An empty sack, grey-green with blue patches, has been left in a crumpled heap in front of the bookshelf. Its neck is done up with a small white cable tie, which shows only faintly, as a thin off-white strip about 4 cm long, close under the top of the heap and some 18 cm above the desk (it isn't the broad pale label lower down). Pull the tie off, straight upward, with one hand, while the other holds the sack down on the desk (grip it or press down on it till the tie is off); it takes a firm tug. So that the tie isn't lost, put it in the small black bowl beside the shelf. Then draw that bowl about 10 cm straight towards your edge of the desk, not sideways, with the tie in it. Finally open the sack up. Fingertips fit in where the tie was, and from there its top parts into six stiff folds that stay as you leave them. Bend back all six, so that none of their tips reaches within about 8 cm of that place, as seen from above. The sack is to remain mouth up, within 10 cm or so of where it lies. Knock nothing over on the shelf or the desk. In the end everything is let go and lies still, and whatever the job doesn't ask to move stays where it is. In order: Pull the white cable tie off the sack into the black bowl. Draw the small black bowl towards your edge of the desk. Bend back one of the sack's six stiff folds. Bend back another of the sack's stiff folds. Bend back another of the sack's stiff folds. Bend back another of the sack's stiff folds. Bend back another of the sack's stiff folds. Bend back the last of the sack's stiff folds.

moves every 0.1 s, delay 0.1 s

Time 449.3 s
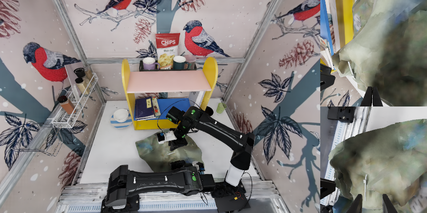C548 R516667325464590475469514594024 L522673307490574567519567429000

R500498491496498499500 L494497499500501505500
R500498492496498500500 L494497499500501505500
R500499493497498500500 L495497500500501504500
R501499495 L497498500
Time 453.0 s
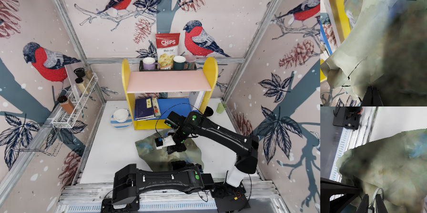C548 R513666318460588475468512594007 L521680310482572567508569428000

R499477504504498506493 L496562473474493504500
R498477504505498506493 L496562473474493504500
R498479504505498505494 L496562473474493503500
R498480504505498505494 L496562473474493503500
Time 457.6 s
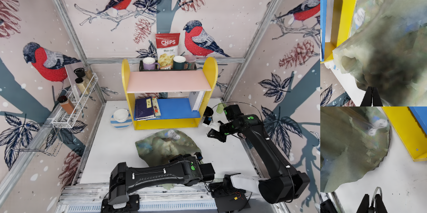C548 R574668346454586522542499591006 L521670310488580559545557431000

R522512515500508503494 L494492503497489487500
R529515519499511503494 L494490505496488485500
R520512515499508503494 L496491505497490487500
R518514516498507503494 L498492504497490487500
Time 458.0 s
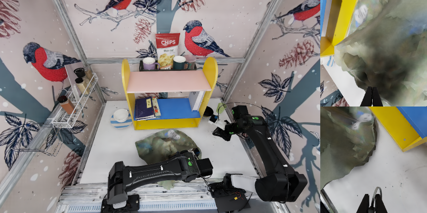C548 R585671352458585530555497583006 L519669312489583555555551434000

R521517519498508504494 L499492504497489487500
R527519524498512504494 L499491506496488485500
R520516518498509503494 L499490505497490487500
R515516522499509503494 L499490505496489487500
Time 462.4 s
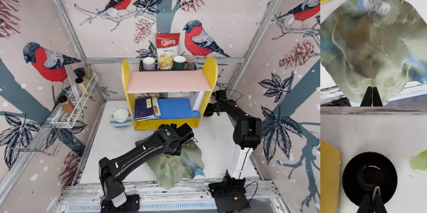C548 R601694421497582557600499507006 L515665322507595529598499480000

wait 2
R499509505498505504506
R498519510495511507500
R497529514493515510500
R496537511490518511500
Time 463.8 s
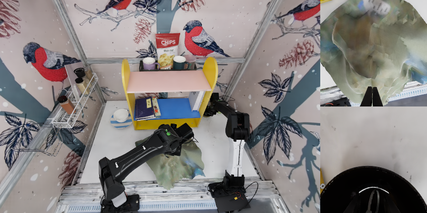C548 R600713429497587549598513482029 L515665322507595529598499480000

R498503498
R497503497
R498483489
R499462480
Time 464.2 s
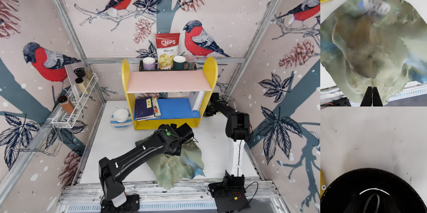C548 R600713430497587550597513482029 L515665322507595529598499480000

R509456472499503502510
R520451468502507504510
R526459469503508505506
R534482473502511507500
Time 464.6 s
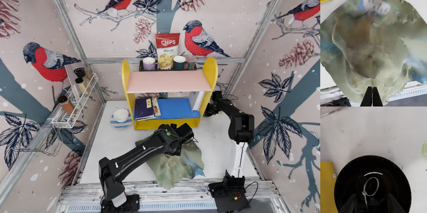C548 R602703424497586551597515480039 L515665322507595529598499480000

R539501479502513508500
R526516493501509507500
R512521507502505505500
R500517517504501503500
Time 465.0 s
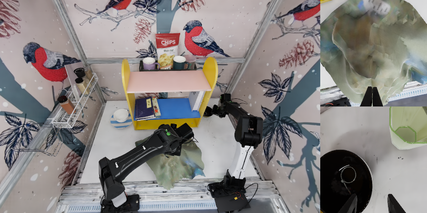C548 R614704419499586551592521467039 L515665322507595529598499480000

R494523518502499502500
R494523516
R494517517
R496507514503499501495
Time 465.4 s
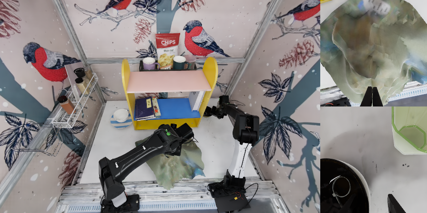C548 R613713423498586551592522467039 L515665322507595529598499480000

R497501510503500501495
R498497505502500500492
R499497504502500500492
R499498503501499500492
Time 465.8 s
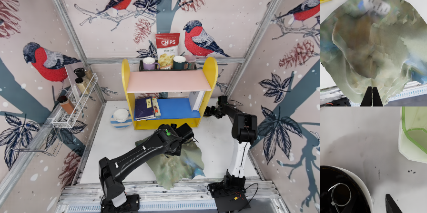C548 R612714425498585552592522467029 L515665322507595529598499480000

R499498502501499500492
R499498502501500500492
R499499501500500500492
R499500501500499500492
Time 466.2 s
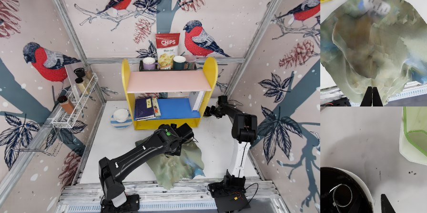C548 R612713425498585553592523468018 L515665322507595529598499480000

R499500500500500500492
R500501499499500500494
R501502498499500500495
R501502499499500500495
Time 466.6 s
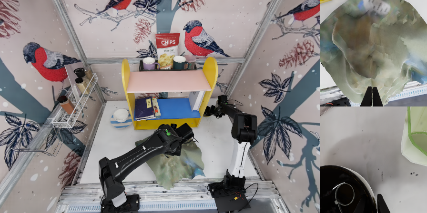C548 R612713426497584554592523468011 L515665322507595529598499480000

R501502498499500500495
R501502499499500500495
R502502484499500500506
R502501469
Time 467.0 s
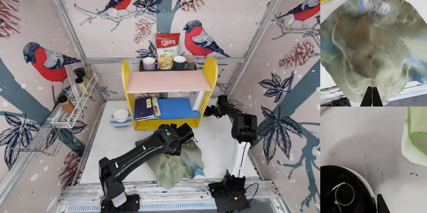C548 R612713426497584554592523468011 L515665322507595529598499480000

R502502466
R501500456
R502500453
R503500458
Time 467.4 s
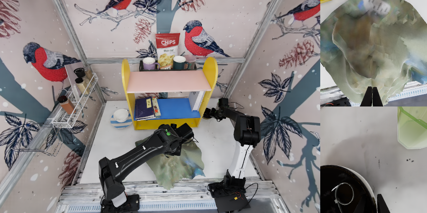C548 R611713416497583555592524469011 L515665322507595529598499480000

R504499456
R504499455
R503498461
R502498468
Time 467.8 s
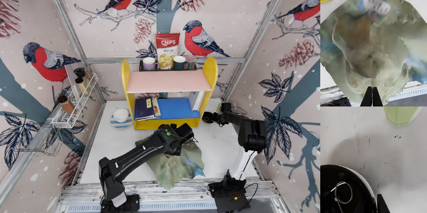C548 R612713406497584554592524468011 L515665322507595529598499480000

R502498476
R501498480500499500529
R501498484499499500529
R501497489500499500518
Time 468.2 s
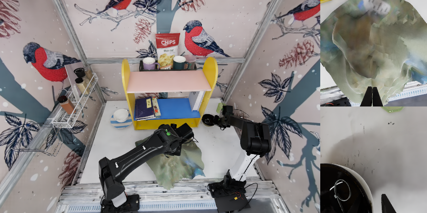C548 R612714400497585553592523468039 L515665322507595529598499480000

R501494493
R501494493
R501494493
R503475483
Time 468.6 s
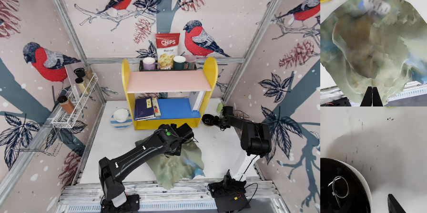C548 R612714399497585553592523468039 L515665322507595529598499480000

R504456473
R500448461498502501500
R495450454494504503500
R489476457489505506516
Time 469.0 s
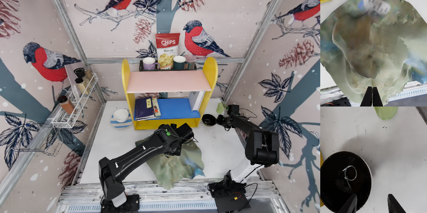C548 R613696391498582557592524469039 L515665322507595529598499480000

R488497465487506507516
R488507476488507507509
R490505483490506506500
R491501487493505504500
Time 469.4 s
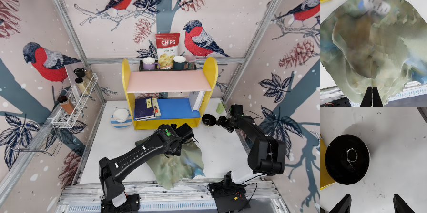C548 R611696382496588547589525461055 L515665322507595529598499480000

R491498490495505503500
R492495492497505503500
R492494493497505503500
R494495494497504502500
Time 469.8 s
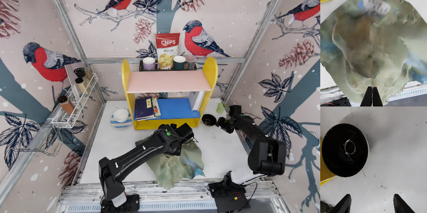C548 R609696379495590544587526457055 L515665322507595529598499480000

R495497496498503502500
R497496499
R497495501
R498495501
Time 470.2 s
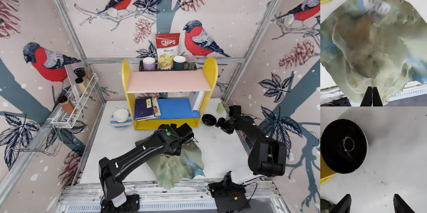C548 R609696377494591542585526455055 L515665322507595529598499480000

R498496501
R498496502
R499496503
R500496503
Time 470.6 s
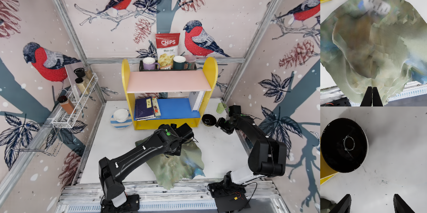C548 R608695377494591542585527454055 L515665322507595529598499480000

R500498501
hold
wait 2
R491499488495504503500
R482498475490508507500
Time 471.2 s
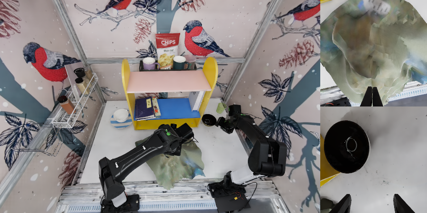C548 R608695378494591542584527454055 L515665322507595529598499480000

R482497475490509507500
R479498472487512508500
R475500470485514510500
R479502475487512508500
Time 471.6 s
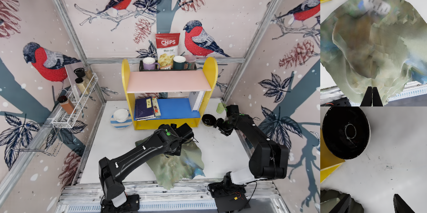C548 R600693370490594533578528444055 L515665322507595529598499480000

R475504476485513509500
R470505479484515510500
R474504484487512509500
R470509486485513510500
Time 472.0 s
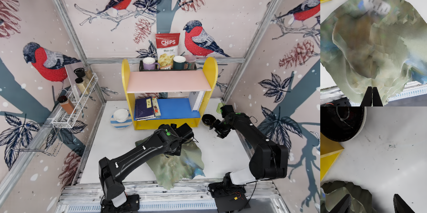C548 R591692364485596524569527433055 L515665322507595529598499480000

R467514487482515510500
R471514490484513509500
R467514490483513509500
R466514490482515510500
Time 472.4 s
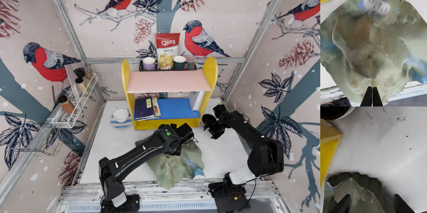C548 R581694362479597515559524423055 L515665322507595529598499480000

R470513493484513508500
R466514491483513509500
R464514491482515510500
R469512493484513509500
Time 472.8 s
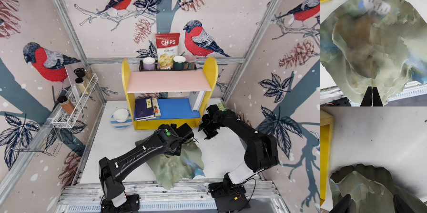C548 R570696361472596506548519414055 L515665322507595529598499480000

R466513492483514509500
R463514493482515510500
R468512494484512508500
R467517494484512508500
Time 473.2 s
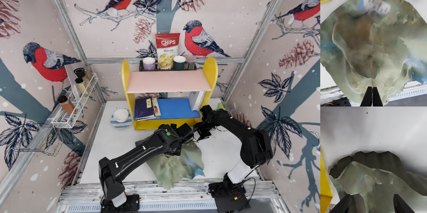C548 R561698359465593498537512408055 L515665322507595529598499480000

R467521495485513509500
R472530495488510507500
R480538494490507504500
R493543491491504499500
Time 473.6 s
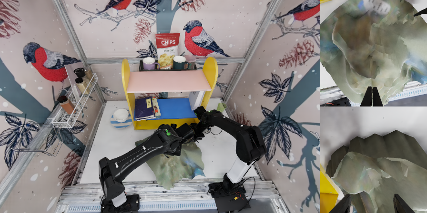C548 R551702359457590493528506404055 L515665322507595529598499480000

R501542489491503497500
R504536489492502496500
R508532488493501494500
R511531486492500492500
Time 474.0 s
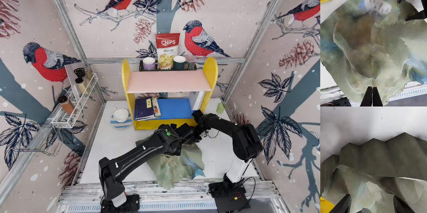C548 R550709358456589491525503403055 L515665322507595529598499480000

R513533483491500491500
R514535482490500490500
R515537481490500489500
R517539480489499488500
R519541478489499487500
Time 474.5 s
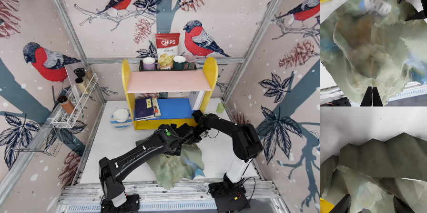C548 R550709358456589491524503403055 L515665322507595529598499480000

R519542478488499487500
R519542478489499487500
R519542478489499487500
R519541478489499487500
R519542478489499487500
R519542478489499487500
R519541478489499487500
R519542478489499487500
R519542478489499487500
R521544478487499485500 L498512503498501501500
R523546478486499483500 L497524506495502502500
R525547479484499481500 L497534506494502503500
R527549480484499480500 L502536503495502501500
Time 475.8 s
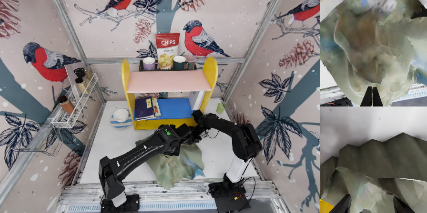C548 R550709358457590489523500403055 L512671324502597526598503481000

R529551479484498479500 L507538501496503500500
R531552479484498478500 L509539501497502500500
R531551479486498479500 L510525503
R530551479488498479500 L510513504
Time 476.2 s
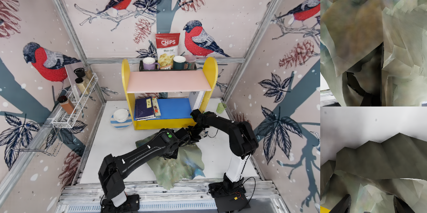C548 R550710358459590484523494403055 L511681323499598522598505480000

R530550479489497480500 L502503504500501498500
R530550480490497480500 L493499504
R530550480490497480500 L481490505500501500500
R530550481491497481500 L471479506
